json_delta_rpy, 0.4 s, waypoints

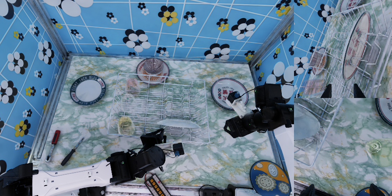R 253 -292 218, 21 11 -97, 42 -91 -1, 69. L 211 -18 194, 76 -47 -46, -63 -34 -70, 29. Camera 10 39 865, 47 1 -88, 5 -100 1

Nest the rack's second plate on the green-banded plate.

{"right": {"position": {"x": 0.1, "y": 0.1, "z": 0.0}, "grip": 0.76}, "left": {"position": {"x": 3.9, "y": -15.7, "z": -9.7}, "rotation": {"roll": 6.9, "pitch": -1.7, "yaw": -2.3}, "grip": 0.33}}
